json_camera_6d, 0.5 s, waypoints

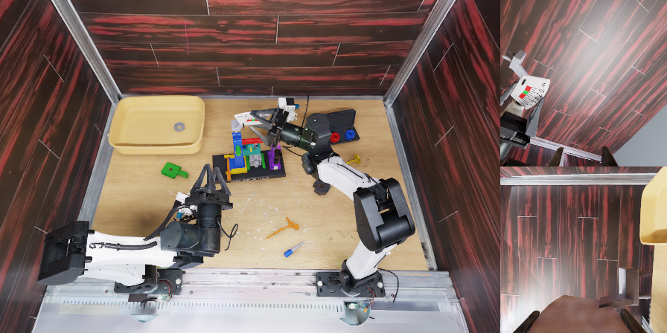R 11 -133 858, -92 -37 13, -7 48 88, 59. L -95 11 731, 0 -92 38, -58 -31 -76, 28. Camera 981, -1 -49 -87
{"right": {"position": [0.011, -0.133, 0.858], "rotation": [0.385, -0.797, 0.466, -0.070, 0.478, 0.875], "gripper": 0.059}, "left": {"position": [-0.095, 0.011, 0.731], "rotation": [-0.817, 0.221, 0.532, -0.577, -0.310, -0.756], "gripper": 0.028}}

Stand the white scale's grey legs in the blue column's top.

{"right": {"position": [0.011, -0.125, 0.876], "rotation": [0.381, -0.787, 0.485, -0.063, 0.501, 0.863], "gripper": 0.054}, "left": {"position": [-0.095, 0.010, 0.731], "rotation": [-0.815, 0.226, 0.534, -0.579, -0.307, -0.755], "gripper": 0.029}}
